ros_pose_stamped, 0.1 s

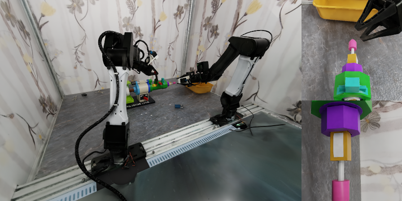R 374 -229 120, 79 52 -31, 38 -2 93, 31. L 396 -48 197, 1 -89 -46, -100 0 -2, 22. Camera -328 326 430, 80 -37 -48, -42 -91 0
right_pose: {position: {x: 0.3737, y: -0.2293, z: 0.1204}, orientation: {x: 0.462, y: 0.666, z: 0.543, w: 0.219}}
right_gripper: {position: 0.0312}
left_pose: {position: {x: 0.3957, y: -0.0475, z: 0.1969}, orientation: {x: 0.602, y: -0.608, z: 0.374, w: 0.358}}
left_gripper: {position: 0.0217}

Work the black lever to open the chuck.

right_pose: {position: {x: 0.3586, y: -0.2372, z: 0.1162}, orientation: {x: 0.466, y: 0.675, z: 0.534, w: 0.206}}
right_gripper: {position: 0.0318}
left_pose: {position: {x: 0.4013, y: -0.0402, z: 0.1911}, orientation: {x: 0.645, y: -0.613, z: 0.329, w: 0.317}}
left_gripper: {position: 0.0000}
